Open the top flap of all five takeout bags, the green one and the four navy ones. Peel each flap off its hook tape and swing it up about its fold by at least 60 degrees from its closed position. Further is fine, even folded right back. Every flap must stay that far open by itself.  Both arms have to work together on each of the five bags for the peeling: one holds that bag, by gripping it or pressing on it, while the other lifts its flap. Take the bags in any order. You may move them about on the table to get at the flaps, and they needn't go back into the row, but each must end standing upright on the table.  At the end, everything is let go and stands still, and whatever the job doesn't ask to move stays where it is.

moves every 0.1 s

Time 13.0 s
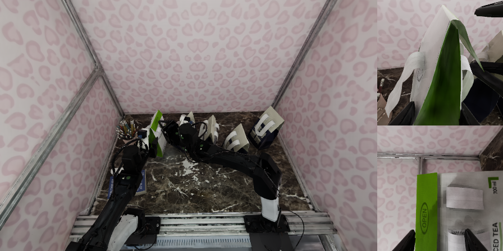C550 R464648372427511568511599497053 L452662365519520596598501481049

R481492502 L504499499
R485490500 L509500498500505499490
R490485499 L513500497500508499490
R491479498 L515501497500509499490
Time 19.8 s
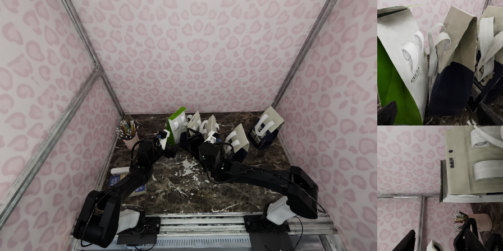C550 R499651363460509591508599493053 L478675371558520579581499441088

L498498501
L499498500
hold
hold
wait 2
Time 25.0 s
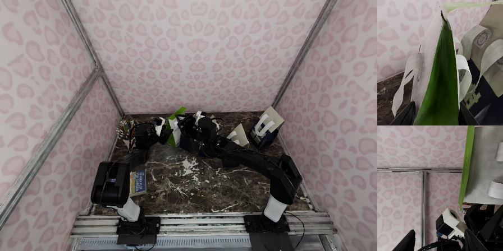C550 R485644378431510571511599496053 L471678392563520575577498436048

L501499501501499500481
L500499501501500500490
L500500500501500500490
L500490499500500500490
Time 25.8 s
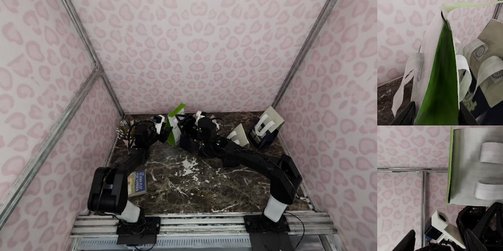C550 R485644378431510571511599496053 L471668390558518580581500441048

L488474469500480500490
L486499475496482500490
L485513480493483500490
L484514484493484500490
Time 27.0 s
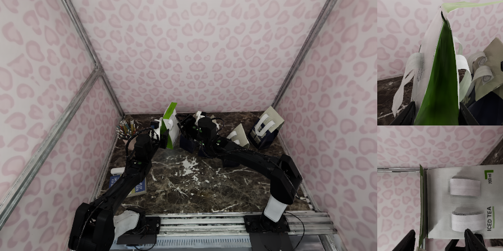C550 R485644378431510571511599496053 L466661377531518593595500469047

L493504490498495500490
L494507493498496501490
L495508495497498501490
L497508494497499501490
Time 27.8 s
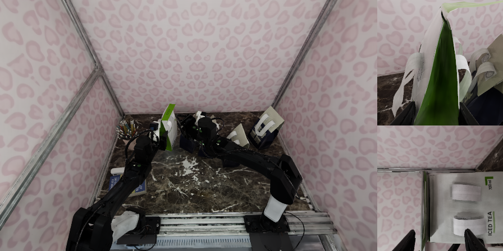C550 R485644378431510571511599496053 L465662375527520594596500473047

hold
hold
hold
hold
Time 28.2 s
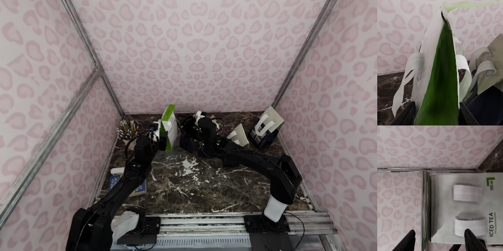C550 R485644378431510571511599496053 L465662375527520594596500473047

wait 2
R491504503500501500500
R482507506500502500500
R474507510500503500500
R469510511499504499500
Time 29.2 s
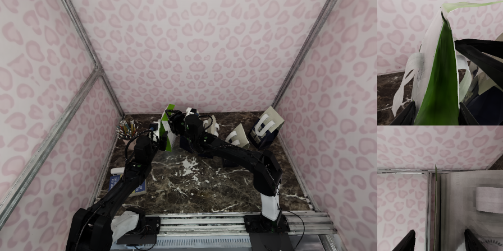C550 R472641384433505574506600499053 L464663375525520595597500474047

R492505502496502495500
R493501500497501496500
R494498498497500496500
R495500497496500495500
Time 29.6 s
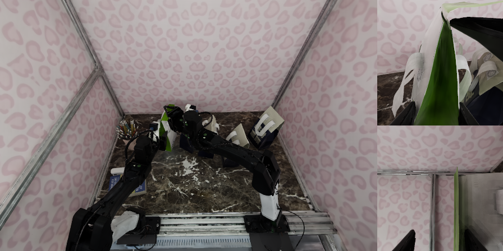C550 R471635385434504575505600500053 L464663375525520595597500474047

R498502496496500495500
R501504496496500494500
R504503495496500495500
R506498494497500496500
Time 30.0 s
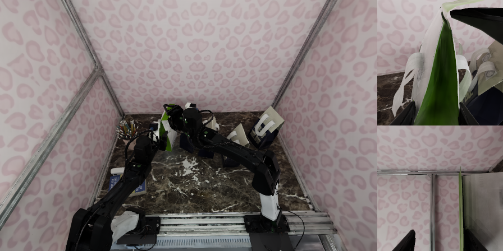C550 R471634384434506575507600498053 L464662375526520594596500473047

R506490494498500497500
R507483494498500498500
R503475495
R498475497
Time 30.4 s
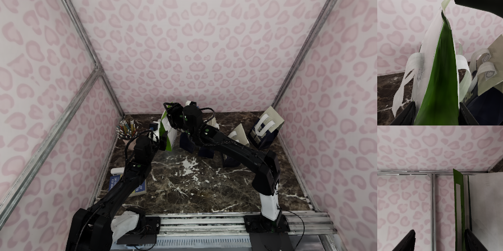C550 R472629384434507574508600497053 L465662375526520594596500473047

R496475498
R492484500498500497500
R496509499495502493500 L497503509
R501526497494503491500 L494505518
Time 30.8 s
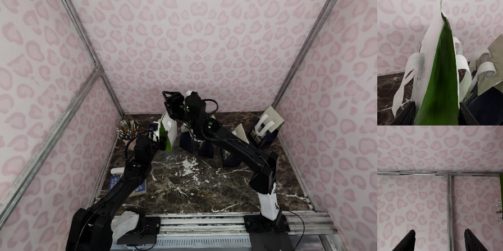C550 R473614384434500575502600502053 L465662375526520594596500473047

R507536495493504491500 L490507531
R512533494494504492500 L486503541
R515518491497504496500 L488491541505501499490
R519504489500504499500 L490484542508502499490
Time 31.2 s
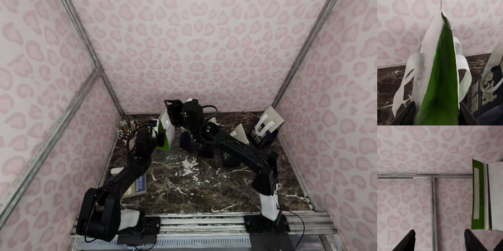C550 R474627384437511576511599494053 L460671384525527593597498475047

R522498489501504501500 L490483543509502500490
R520498491502503501500 L490485541508502500490
R520502492501503501500 L490497539507501500490
R521506493501504501500 L491506536506502500490
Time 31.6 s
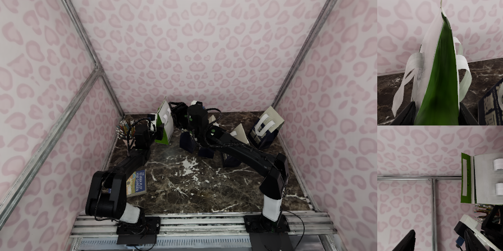C550 R479628381438511578510599495053 L456673397525525593597498474047

R518506495501504500500 L493506529506502501490
R520505495501504501500 L495506520506501501490
R522504495501504501500 L498508512506501501490
R525508493501504501500 L498507508504500501490
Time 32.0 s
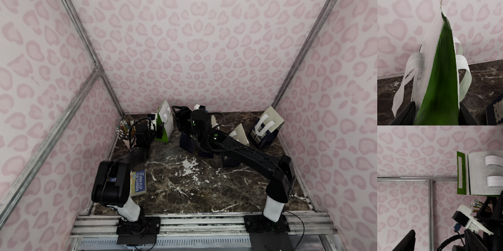C550 R482632379439511579511599494053 L455677402526522594596498473047

R526507494501505501500 L498505506503500501490
R526506496501505501500 L498504503
R525506496501505501500 L498504503
R524507496501505501500 L498504503501500501540
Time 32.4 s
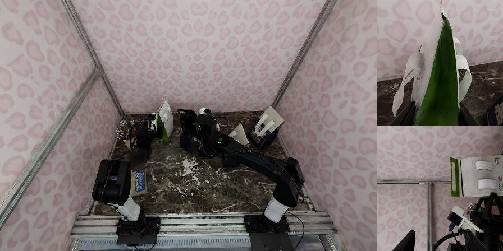C550 R489635377442510581510599495053 L456677403527520594596499473054

R524507496501505501500 L498504503501500501540
R523507496501504501500 L497505500500500501529
R523507497500504500500 L496505496
R522507497500504500500 L495504489
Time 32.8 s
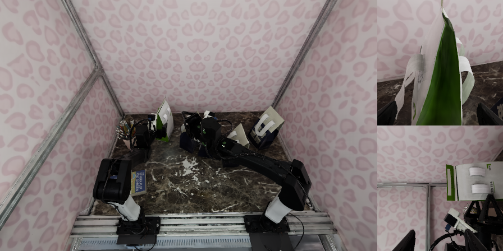C550 R494638376444510582510599495053 L455678402526520594596499473088

R521507496500504500500 L495502482
R519508496500504500500 L493497472
R519509496500504500500 L491488466
R517507497500504500500 L506483466504503500500
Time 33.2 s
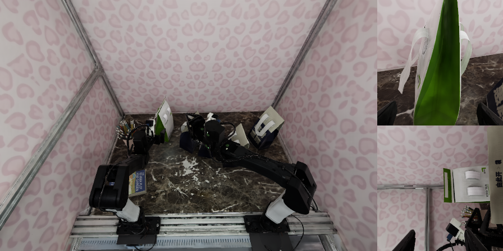C550 R497640375445510583509599494053 L452681394526522594596499474088

R517507497500504500500 L522483470503506500500
R515505498500503500500 L534488474502509500500
R515506498500503500500 L541492475501509500500
R514506498500503500500 L542496475499508500500
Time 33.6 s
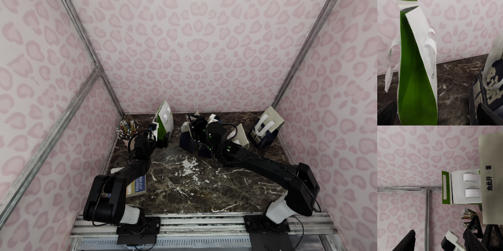C550 R500641375447509584509599495053 L462677386535519592594500465088

R513507497 L540496475499507500500
R512506497 L538496476499505500500
R512506498500503499500 L535497475498504500500
R512506498500503499500 L532499477497503500500
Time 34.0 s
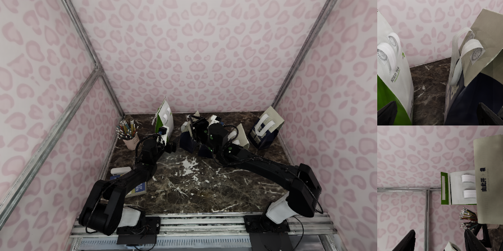C550 R501642374447509584508600495053 L476675378544518588589501455088

R511505499500503499500 L521500483497501500500
R511505499 L516501486497500500500
R510505499 L513503488497500500500
R510505498 L514502487497500499500
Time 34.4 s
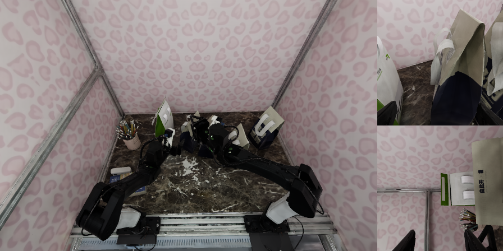C550 R502642374448508585508600495053 L483675374547518586588502452088

R510505498 L513500488497500499500
R509505498 L510499490497500499500
R509505498 L507499491497499499500
R509505498 L506500492497499499500
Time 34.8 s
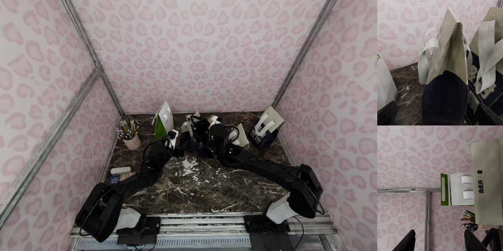C550 R503643374448508585508600495053 L487675372548519585587502450088

R509506498 L507499492
R507504499 L507499493
R505502500 L506499493498500499500
R502502500 L503498495
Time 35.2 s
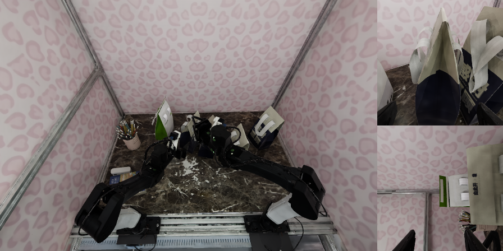C550 R505643374449509586508600495053 L489675370549519585586502450088

R501502500 L501498496
R500502500 L501498496
L501498496
L501498496
L500498496
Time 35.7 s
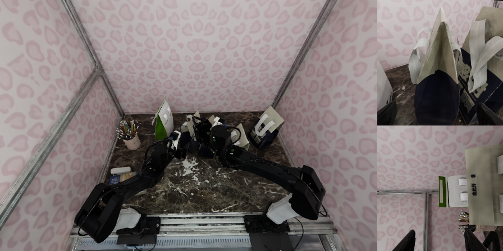C550 R505643374449509586509599495053 L490675370549519585586502449088

L500499497
hold
hold
hold
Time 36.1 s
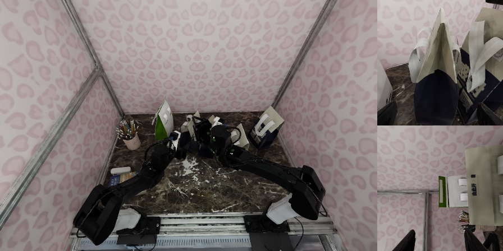C550 R505643374449509586509599495053 L489675369549520585587501450088

hold
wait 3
L506498511
L512498522
L517497531
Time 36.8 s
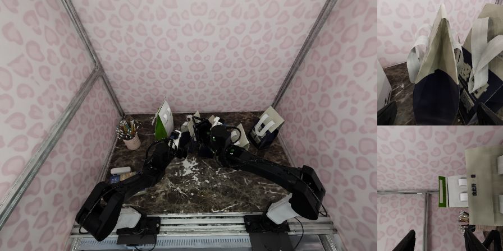C550 R505643374449509586509599495053 L490676371549521585587500450088

L519495535
L515494527503500498500
L512494521503500498500
L507495513503500498500
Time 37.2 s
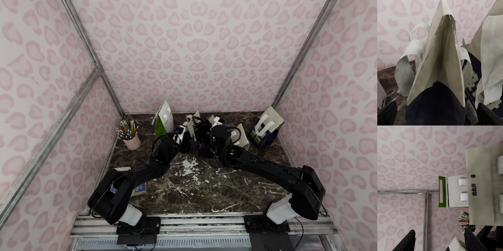C550 R505643374449509586509599495053 L495678379548524584587500450088

L506494510504500498500
L504493508504500498500
L504492507504500498500
L503493506503500498490
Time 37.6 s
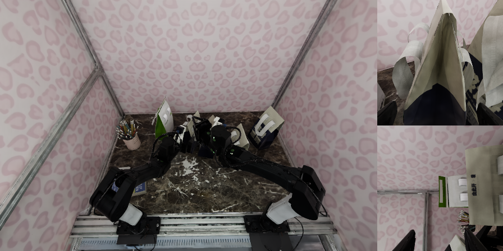C550 R505643374449509586509599495053 L495678380548523584587500450088

L503493506503500498490
L503494506503500498481
L503494505502500499481
L502495503502500499481
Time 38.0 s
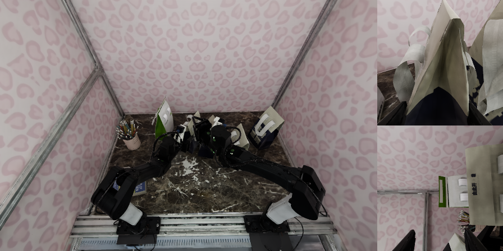C550 R505643374449509586509599495053 L496678381549521585587500450066

L501496502501500499481
L501497501501500500490
L501497501501500500490
L500489500501500500490
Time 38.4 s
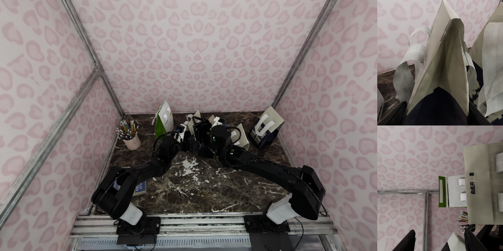C550 R505643374449509586509599495053 L496677381549520585587500450066

L499483499
L494471497
L489461493
L481464488
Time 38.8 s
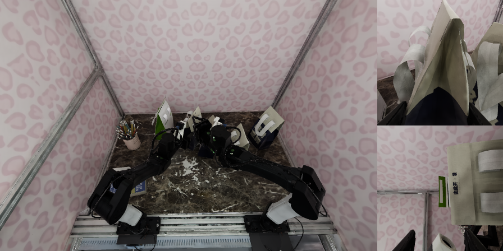C550 R505643374449509586509599495053 L496671382549519585587500450066

L478476486
L477494487497500502490
L480505489495501503490
L485510488494502503490
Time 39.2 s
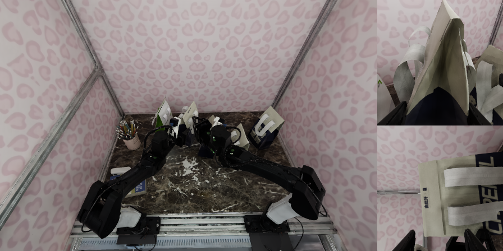C550 R505643374449509586509599495053 L491660380548515587588500452066

L488512489495502503490
L489511489496502503490
L489512489496501503490
L488511489496501503490
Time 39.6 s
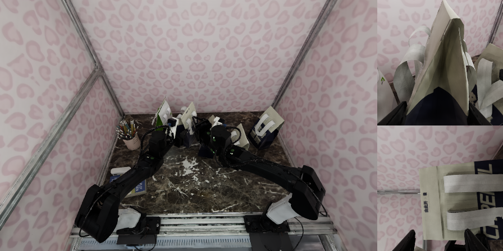C550 R505643374449509586509599495053 L489660378548516586587499451066

L487509489497501503490
L488508490497501503490
L490510491497501503490
L493512492497501503490
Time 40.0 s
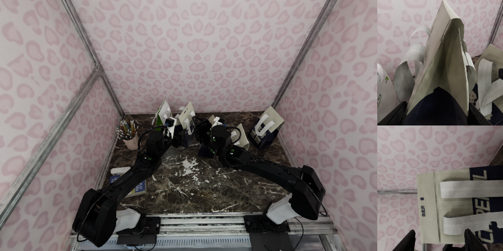C550 R505643374449509586509599495053 L486658377548516586587499451066

L494513493497501503490
L494513493497501503490
L494512493497501503490
L494511493497501503490
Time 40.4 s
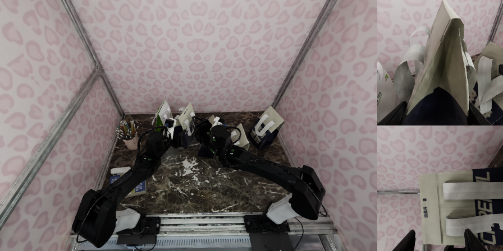C550 R505644374449509586509599495053 L486660376549517586587499451066

L496509495497501503490
L498505497
L499503498
L499502499
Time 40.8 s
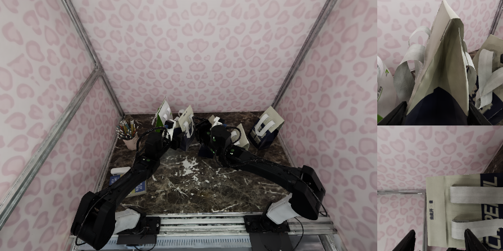C550 R505644374449509586509599495053 L485662375549520585587500450066

hold
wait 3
R492504506
R484507511500499500500
R476507517
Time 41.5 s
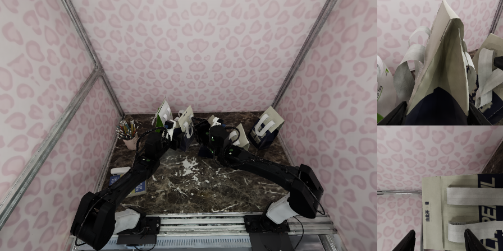C550 R503647375450512586511599493053 L485662375549521585587500450066

R471500520501498501500
R471489518502498503500
R472484516503498504500
R478484511503499503500
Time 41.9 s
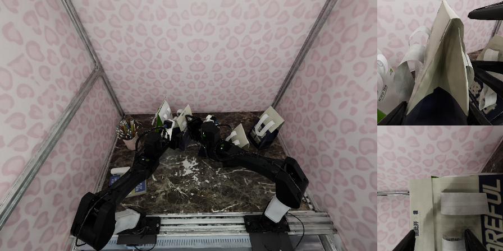C550 R497649381449513585512599492053 L483662376547521586588500452066

R482483508503499503500 L505500499
R487479504502499503500 L507500497
R487474502502498503500 L508500497500503499490
R488469500503497504500 L508501497500503499490
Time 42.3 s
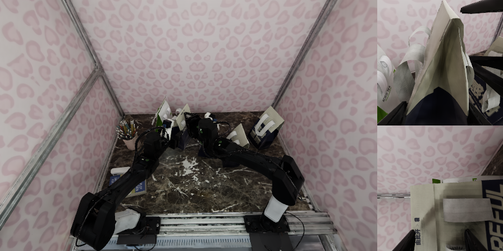C550 R495646384452514586513599491053 L482661377546519587589500454066

R489466499503497504500 L508503497499503500490
R492465496504497505500 L507505497498503500490
R496463493504497505500 L506507497498503501490
R498461490505496506500 L504507497498502501490
